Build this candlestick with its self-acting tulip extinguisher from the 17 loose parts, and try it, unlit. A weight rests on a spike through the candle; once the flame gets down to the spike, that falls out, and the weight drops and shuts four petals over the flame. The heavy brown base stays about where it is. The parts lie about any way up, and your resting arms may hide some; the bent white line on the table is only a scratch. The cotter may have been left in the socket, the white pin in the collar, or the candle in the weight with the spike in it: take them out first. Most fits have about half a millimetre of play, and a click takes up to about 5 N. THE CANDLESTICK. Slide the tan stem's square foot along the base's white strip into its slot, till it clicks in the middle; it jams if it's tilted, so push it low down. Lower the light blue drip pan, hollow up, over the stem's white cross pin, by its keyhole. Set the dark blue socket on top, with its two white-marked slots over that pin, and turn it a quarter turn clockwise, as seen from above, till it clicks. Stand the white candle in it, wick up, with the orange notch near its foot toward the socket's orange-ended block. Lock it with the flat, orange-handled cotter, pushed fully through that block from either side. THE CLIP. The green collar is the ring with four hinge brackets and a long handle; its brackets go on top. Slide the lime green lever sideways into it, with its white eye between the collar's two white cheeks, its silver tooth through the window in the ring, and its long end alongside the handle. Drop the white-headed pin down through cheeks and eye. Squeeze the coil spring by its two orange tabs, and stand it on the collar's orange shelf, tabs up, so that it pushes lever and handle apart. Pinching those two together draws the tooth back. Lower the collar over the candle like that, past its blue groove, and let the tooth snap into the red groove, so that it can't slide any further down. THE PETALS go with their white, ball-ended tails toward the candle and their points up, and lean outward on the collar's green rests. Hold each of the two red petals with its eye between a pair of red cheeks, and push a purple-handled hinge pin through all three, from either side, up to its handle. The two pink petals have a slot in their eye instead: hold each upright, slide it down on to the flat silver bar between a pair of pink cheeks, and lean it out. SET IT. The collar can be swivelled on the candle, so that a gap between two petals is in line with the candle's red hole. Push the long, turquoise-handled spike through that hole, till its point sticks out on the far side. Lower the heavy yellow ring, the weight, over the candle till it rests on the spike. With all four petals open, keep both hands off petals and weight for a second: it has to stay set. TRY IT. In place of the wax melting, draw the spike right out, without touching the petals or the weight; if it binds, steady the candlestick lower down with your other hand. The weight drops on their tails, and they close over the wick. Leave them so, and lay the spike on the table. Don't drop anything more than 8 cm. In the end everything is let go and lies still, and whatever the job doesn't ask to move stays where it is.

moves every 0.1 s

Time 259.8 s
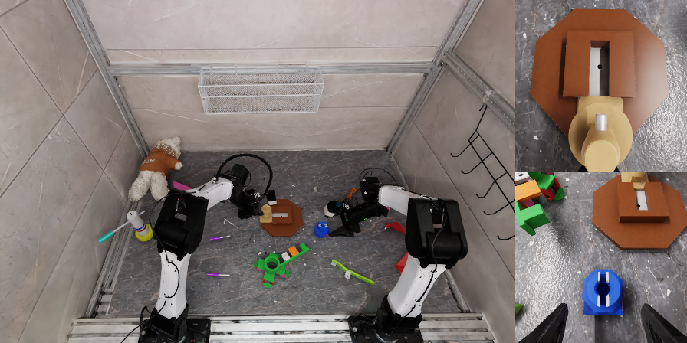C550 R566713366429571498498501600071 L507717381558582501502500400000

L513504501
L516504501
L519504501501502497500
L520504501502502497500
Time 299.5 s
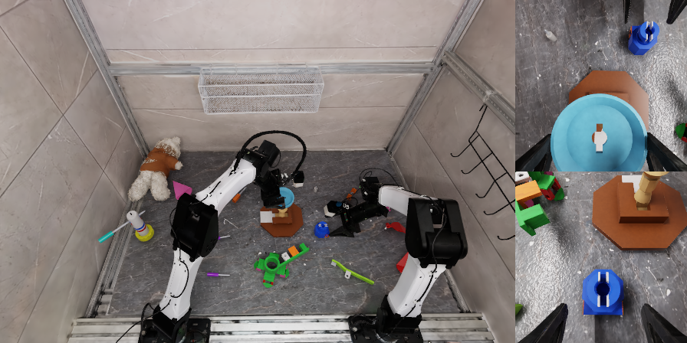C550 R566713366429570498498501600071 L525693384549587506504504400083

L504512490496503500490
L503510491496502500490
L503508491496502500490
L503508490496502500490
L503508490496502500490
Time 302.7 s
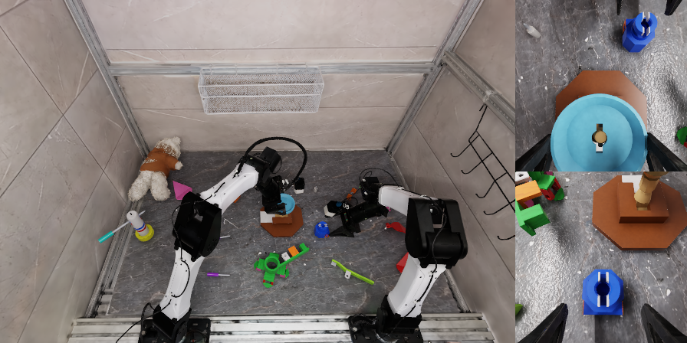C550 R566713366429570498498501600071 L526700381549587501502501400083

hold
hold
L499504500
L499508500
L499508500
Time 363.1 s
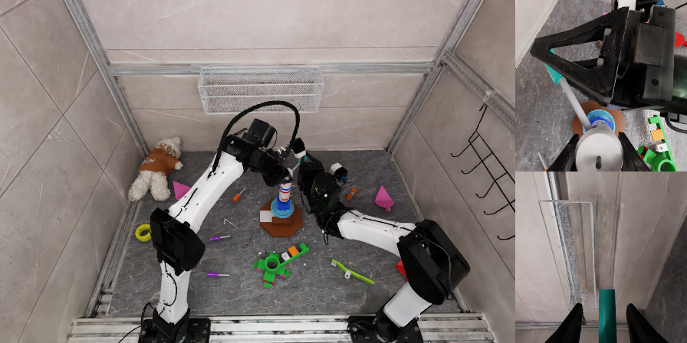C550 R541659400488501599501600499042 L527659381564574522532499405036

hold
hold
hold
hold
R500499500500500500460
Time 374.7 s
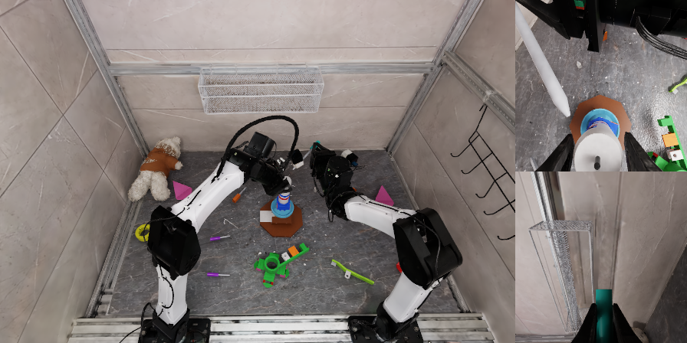C550 R553659415488502599501600498014 L527670382563574522533500406048

hold
L500497500
L500497500
L500497500
L500497500
L500497500
L500497500
L500497500
L500497500
L500497500
L500498500
L500498500
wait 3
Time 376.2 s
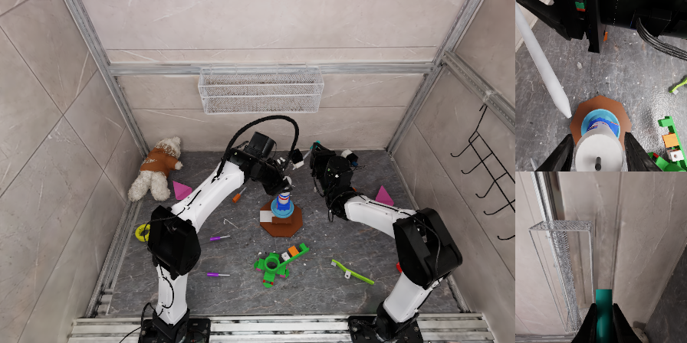C550 R553659415488502599501600498014 L527670382564574523533500406048

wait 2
R510504499501498496490 L494492497
R520508499502496493490 L488483495
R516512490502493487490 L474484496501497499500
R506516480502489482490 L461485498503493497500
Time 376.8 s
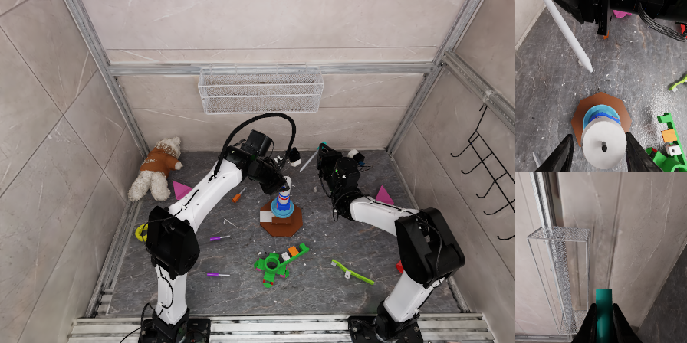C550 R559661417488502599506600499014 L525669382563575522534500406048

R494507478503489485490 L465489496503494497500
R489497477505488487490 L471499501505493495500
R490490478507489488490 L478510507507492494500
R492494476506489486490 L476523508506490494500
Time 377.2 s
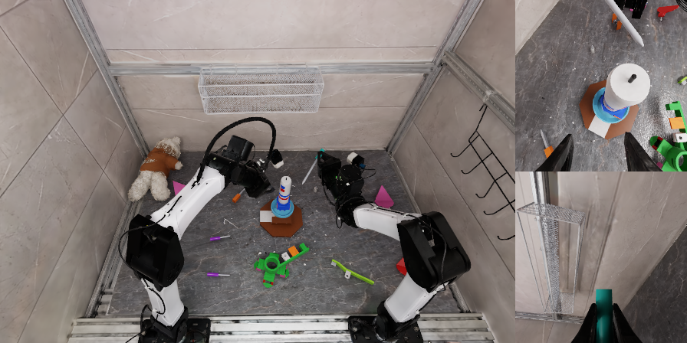C550 R557666411477504597522597502014 L511673381561574529543500410048

R494496480505491489490 L482515509506491494500
R495498480505491488490 L481509515508489493500
R496500479505491488490 L480507517510488492500
R496501477505490486490 L475513516510487492500
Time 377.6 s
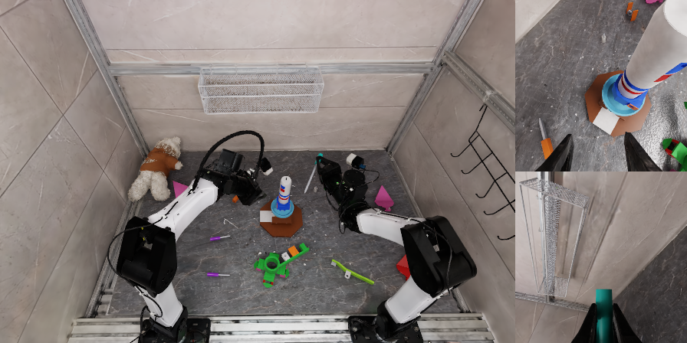C550 R556667406469504595534594507014 L504683383560571536551499414048

R497498480504492489490 L479508514509489493500
R496498480504492489490 L479508516510488493494
R496500479504491488490 L479508517511488493494
R496504477504490486490 L474514517510486493500
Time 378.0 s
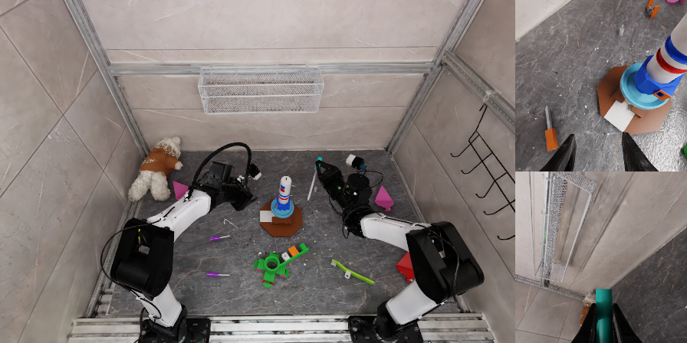C550 R555668402462505592543589513014 L497691386559567544560499420043

R497504480503492489490 L478509516509488494500
R496505480503492488490 L477509517510487494500
R495506478503491487490 L476511518510487494500
R496507476502491486490 L472520517509485494500
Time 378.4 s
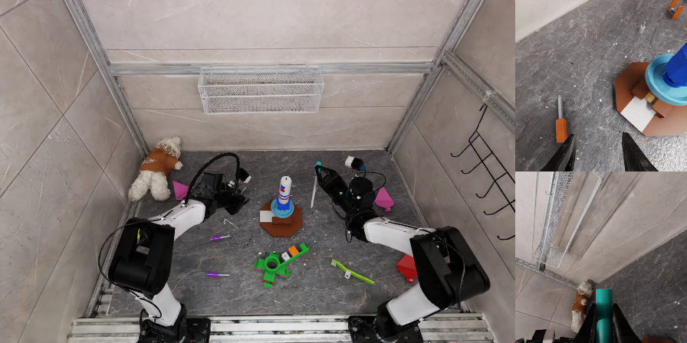C550 R554669398456506590552583520014 L489698389557562554569500427043

R497507480501492488490 L476515516508487496500
R497508479501492488490 L477519517508487496500
R497512478501491487490 L475522517508487495500
R497515475500491485490 L470529516507485495500
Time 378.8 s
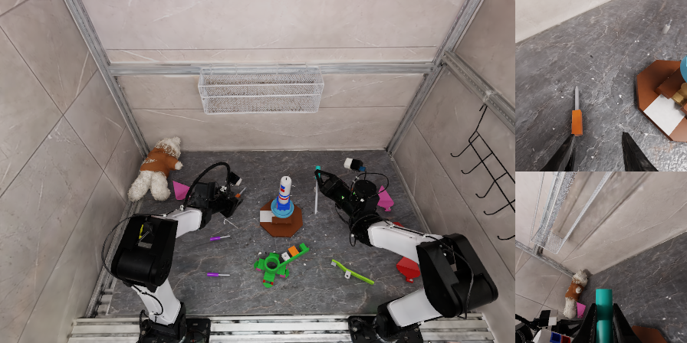C550 R553669393450508586559576527014 L482706392553558562576500435043

R497512480500492488490 L474523513506487496500
R496513476501490485490 L486518516506490497500
R495517471501488482490 L496514519507493497500
R494521465501486478490 L499510516506495498500
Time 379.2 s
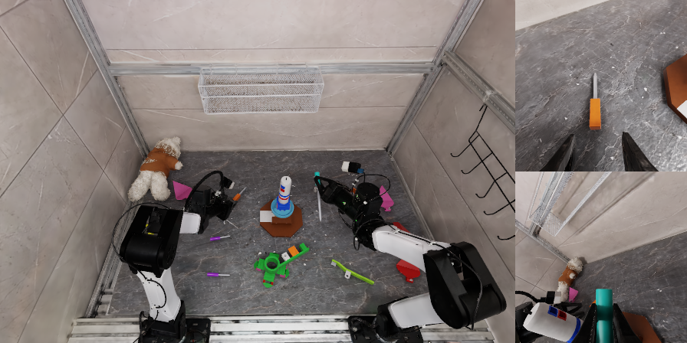C550 R552671388444513582567566535014 L477715396548556567581499442043

R493521464502485476490 L499504510505496498500
R493522463502484475490 L499493508506497499500
R493526462501484474490 L499491507506497499500
R493528461500484474490 L499494505504497499500
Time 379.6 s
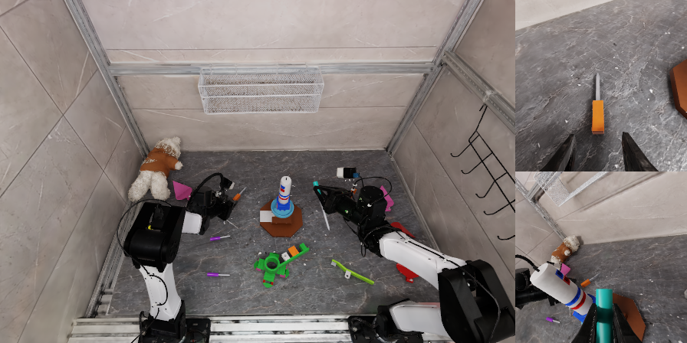C550 R551673381438521576574549547014 L477716397548554569582500443043

R493529461500484474490 L499496503503497499500
R493530460500484474490 L499498502
R492531459499483474490
R493528467498487481490 L500503498
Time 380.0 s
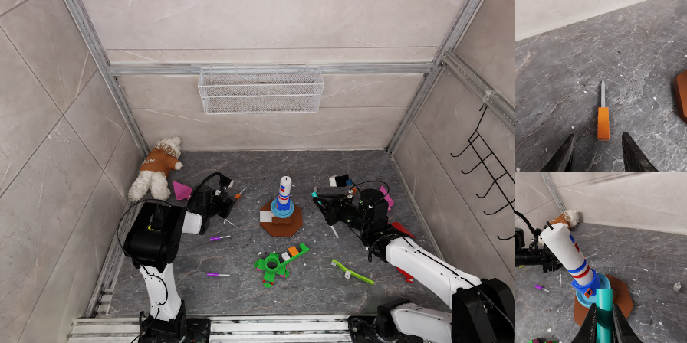C550 R549677372435533568576526560014 L476713399547551572583501445043

R495526469497488482490 L500504496
R496525470498489484490 L500504496
R496522470498489484490 L500503497
R497516476498492488490
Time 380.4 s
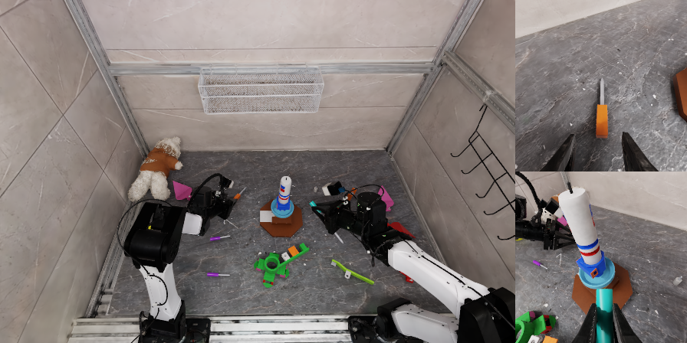C550 R548680366434541563573515567014 L476714398547551572584501445043

R498517479498493489490
R499515481498495490490
R499513482499495491490
R499511482499495491490
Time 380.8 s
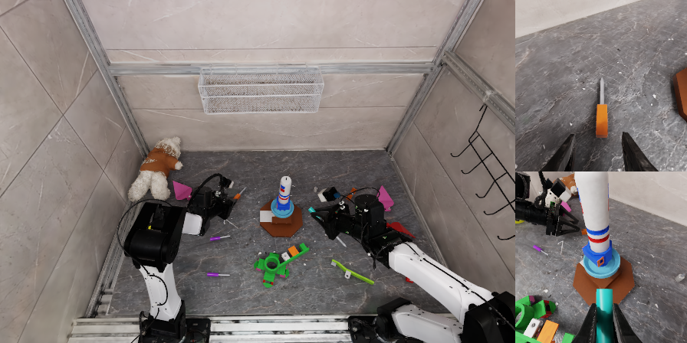C550 R547683362435547559570507571014 L476714398547552572584501445043

R499511483499495491490
R500511483498495491490
R500509485498497493490
R500506489499498496490
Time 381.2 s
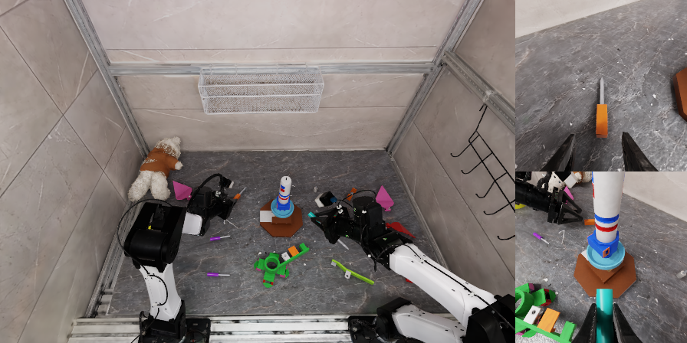C550 R547685360436552557567502574015 L476714398547552572584501445043

R500503491
R500503492
R500503492
R500503492
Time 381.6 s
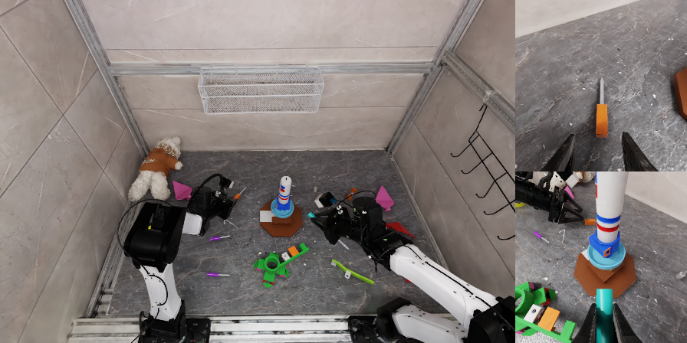C550 R547685359436552557567501575015 L476714398547552572584501445043

R500504493
R501506495
R501507496497500499490
R501506497
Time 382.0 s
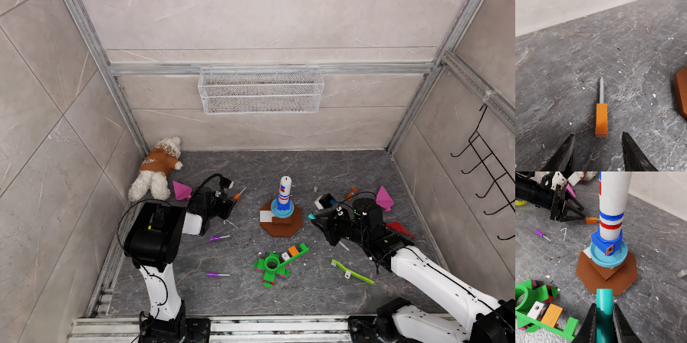C550 R547685358436553556566501575015 L476714398547552572584501445043

R500503499
hold
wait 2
L504506505
L507511508499501500500
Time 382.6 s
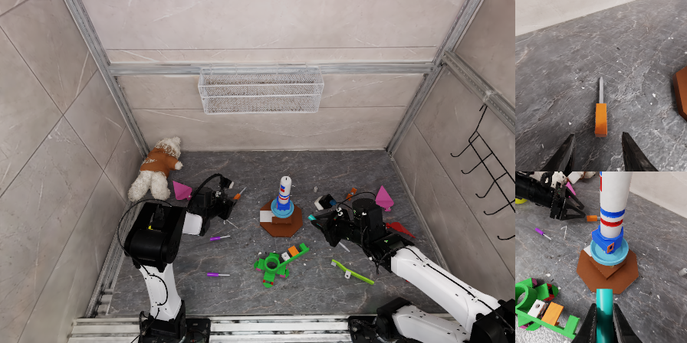C550 R547686357436553555566501575015 L477716398547553571583500445043

L508514511
L507510515
L506503516
L505499517504499500500
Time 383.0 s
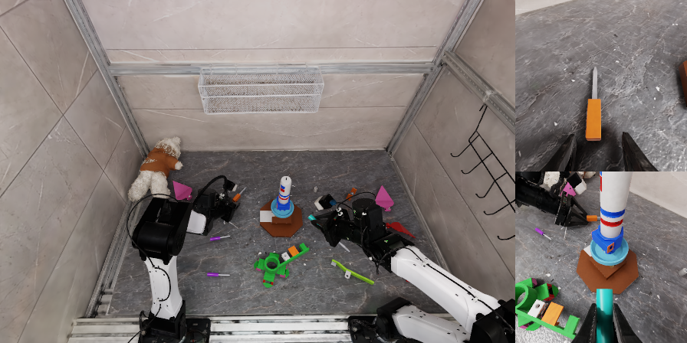C550 R547686357436553555566501575015 L479721398548556568582499443043

L503496515504499500500
L502496515504498499500
L502498514504498499500
L503500515504498499500
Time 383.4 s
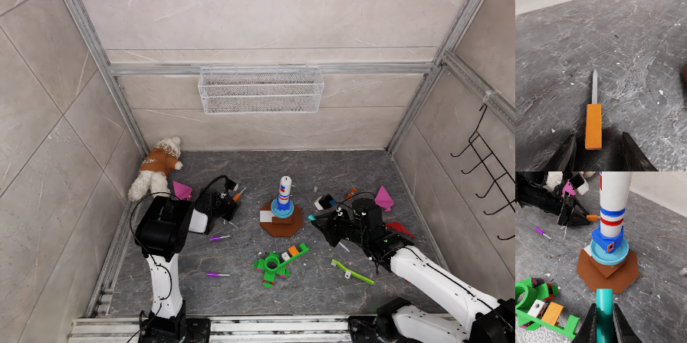C550 R547686357436554555566502575015 L480723400548555568582499443043

L503500514504499499500
L502497514504499499500
L501497511503498500500
L500497509
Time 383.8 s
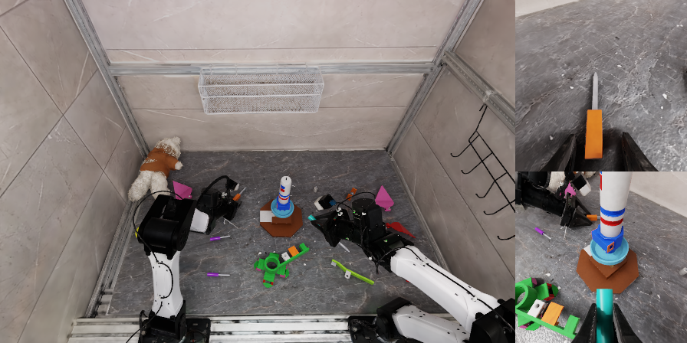C550 R547686357436554555566502575015 L481723402548554569582500443043

L500497508
L500497508
L500497508
L500497507
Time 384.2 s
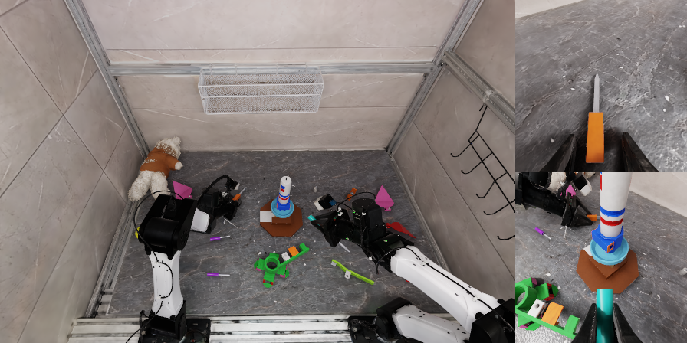C550 R547686357436554555566502575015 L481723402547554570583500444043

L500497506
L500497503
L500498502
hold
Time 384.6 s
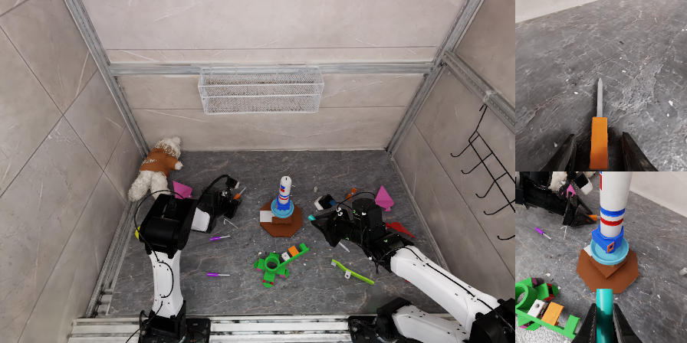C550 R547686357436554555566502575015 L481723404546553571583501445043

hold
hold
hold
L500500500500501500460
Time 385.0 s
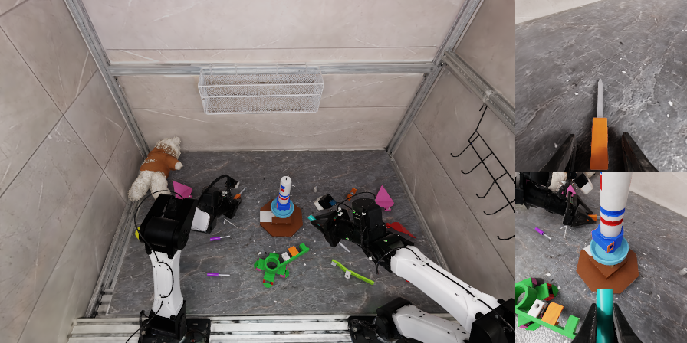C550 R547686357436554555566502575015 L481722404546553571583501445032

L500500500500501500460
L500500500500501500480
L500500500500501500488
L500500500500501500488
L500500500499500500488
L500489499
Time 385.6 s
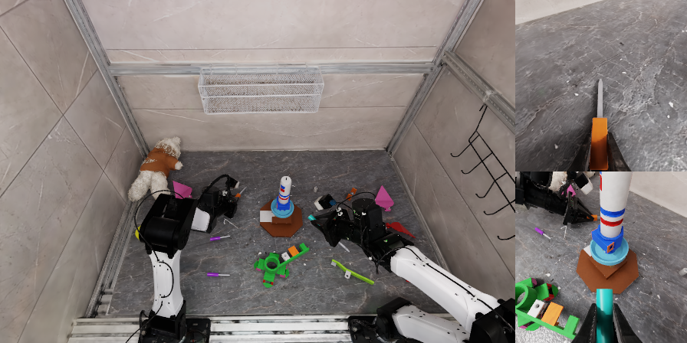C550 R547686357436554555566501575015 L481722404546553571583501445013

L499478498499501500490
L503469491500508500490
L506462484501516499490
L511461480502523499490
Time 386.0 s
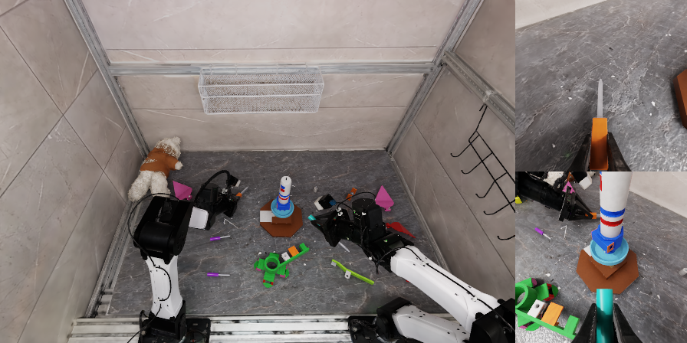C550 R547686357436554555566501575015 L482717402552554566579500438013

L512466477502526499490
L514471473501528500490
L516474469500530500490
L516472468501530500490
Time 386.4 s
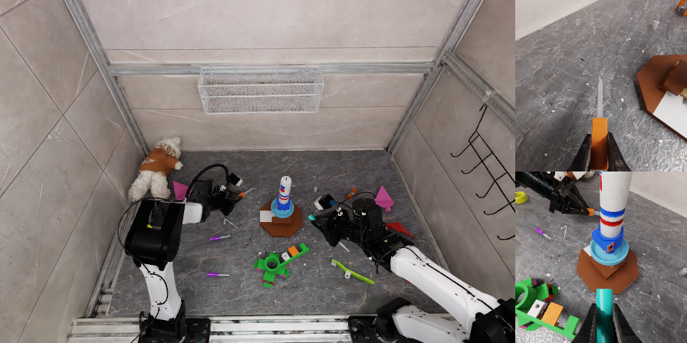C550 R547686357436554555566501575015 L486710397567553552561499421013

L516470467501531499490
L515470466501531499490
L515471464500531498490
L514472462500531498490
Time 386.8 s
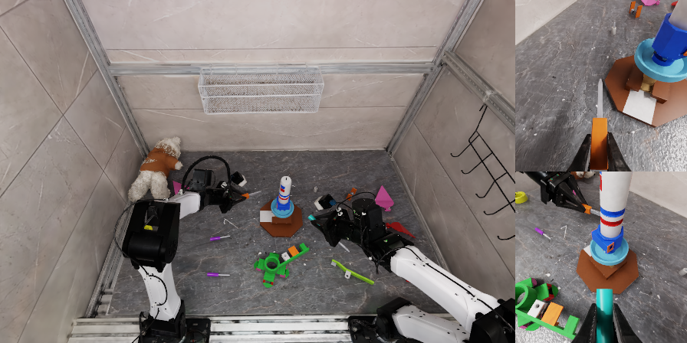C550 R547686357436554555566501575015 L491702391579553532537501407013

L514473459499531498490
L514475458498530498490
L514479456496530498490
L512492462494523498490
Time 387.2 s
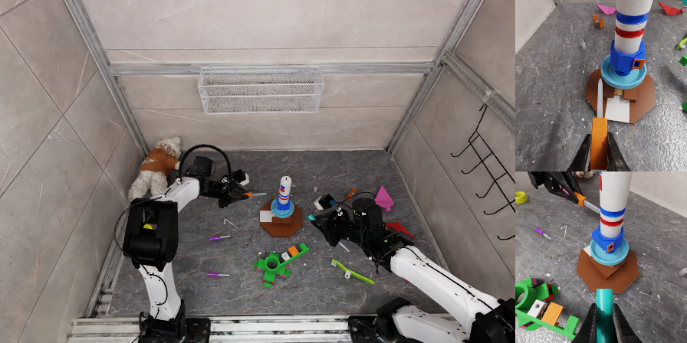C550 R547686357436554555566501575015 L494693386584552514512507401013

L512502466492516498490
L512508470492511498490
L512505477493508498490
L511503482494506497490
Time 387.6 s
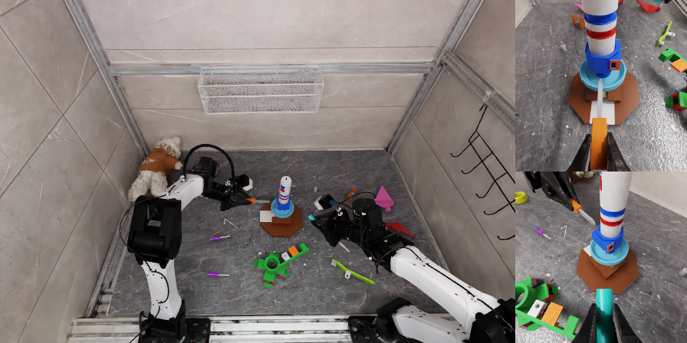C550 R547686357436554555566501575015 L497695381585553504502504400013

L510502485495505497490
L508500487495504497490
L506499488495503497490
L504499489495503497490
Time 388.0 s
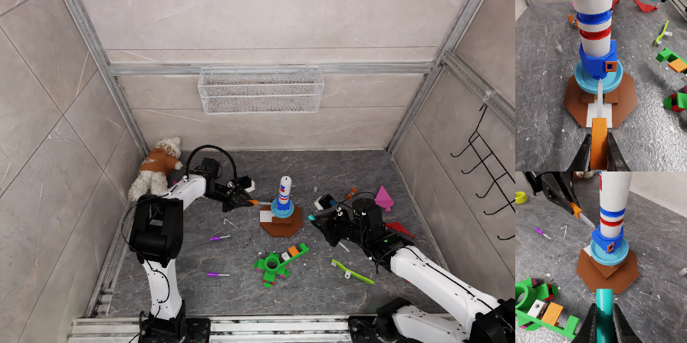C550 R547686357436554555566501575015 L498696380585553502500504400013

L504498489495503497490
L504498489495503497490
L504497489496502497490
L503497491496502497490
L502498493497501498490
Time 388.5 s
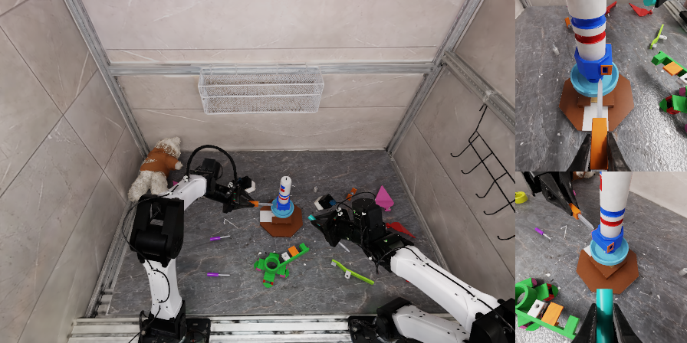C550 R547686357436554555566501575015 L499695379586551499498502400013

L500499495
L500500497
hold
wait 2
L502502498500500497490
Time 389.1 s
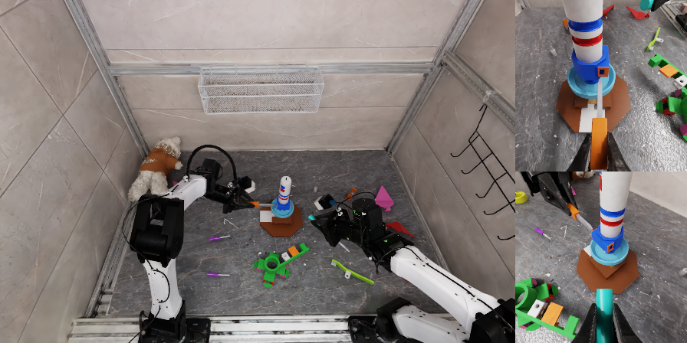C550 R547686357436554555566501575015 L499695378587550498498500400013

L505502498499500495490
L506501498499500494490
L508498502500500495490
L509498503501500497490
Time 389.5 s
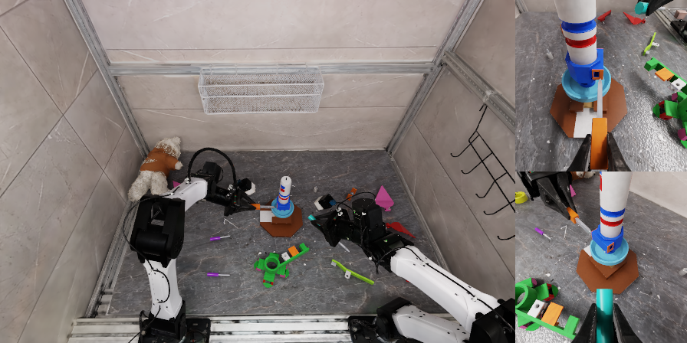C550 R547686357436554555566501575015 L501696376589546497497499400013

L509499503
L506500502
L503501503
L501501503
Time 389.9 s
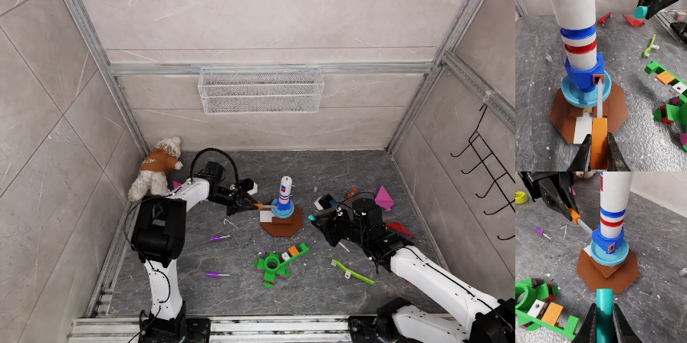C550 R547686357436554555566501575015 L503695376589546497496499400013

L501501503
L501501503
L501501502
hold
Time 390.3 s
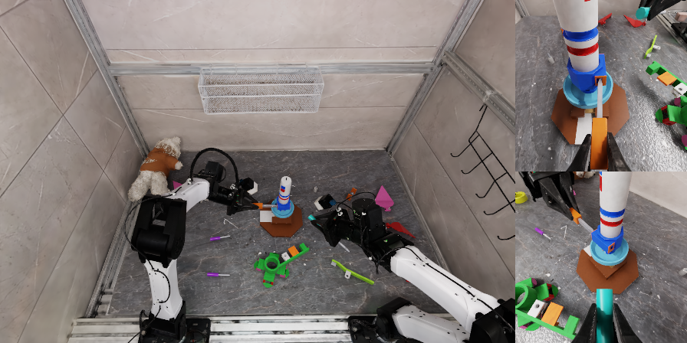C550 R547686357436554555566501575014 L503695377589545497497500400014

hold
hold
hold
hold
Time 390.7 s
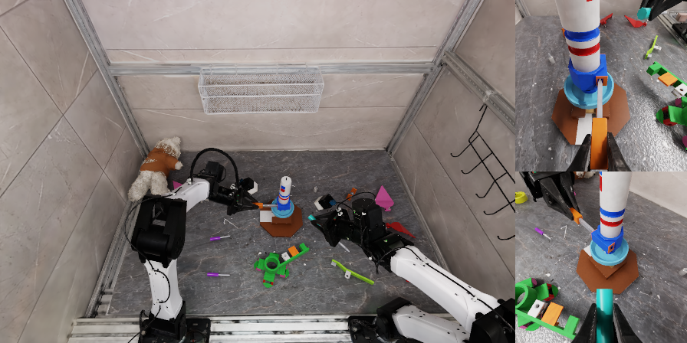C550 R547686357436554555566501575014 L503695377589545497497500400014

hold
L502501500
L505501500
L507501500
L508501500
L508501501
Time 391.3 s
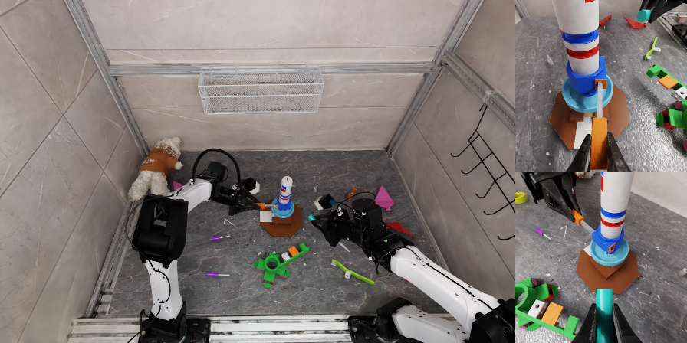C550 R547686357436554555566501575014 L505695377589545497497499400014

L508501501
L509501501
L510501500
L510501500
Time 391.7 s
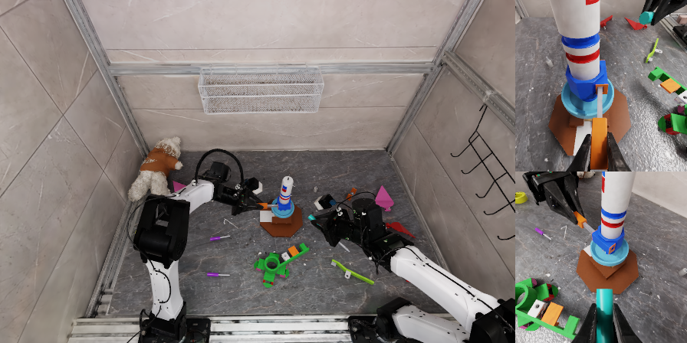C550 R547686357436554555566501575014 L507695377589545497497499400014

L510501500
L510501500
L511501500
L513501500
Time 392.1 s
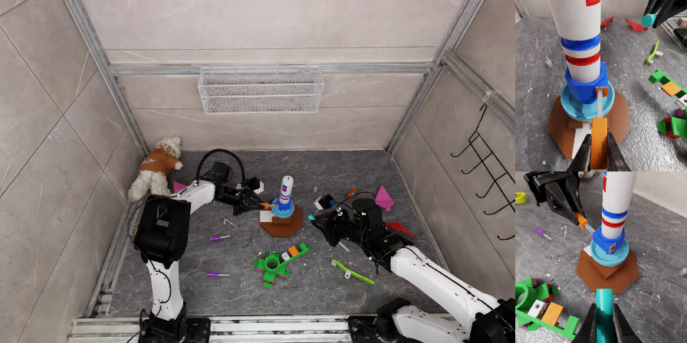C550 R547686357436554555566501575014 L508695377589545497499497400014

L516500500
L517500500
L500500500500500500490
hold
